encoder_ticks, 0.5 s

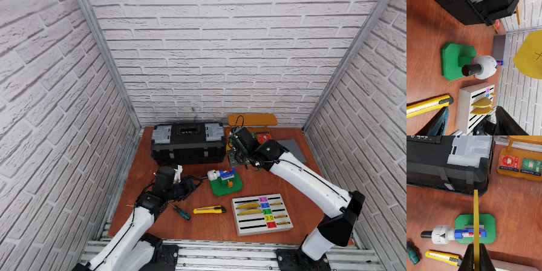R joints 46 98 103 -60 16 25, 336 -29 268, 56 20 -81, 28 -96 -4, 4. L joints -19 52 33 -19 29 -58, 243 135 174, 50 -67 -55, 17 -55 82, 55. Camera -91 82 894, 65 3 -76, 3 -100 -2
2572,3163,3215,1360,2226,2332,4,1836,2643,2426,1829,2375,1386,55

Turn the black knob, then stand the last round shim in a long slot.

2572,3170,3222,1353,2223,2337,0,1971,2740,2390,1966,2639,1195,56
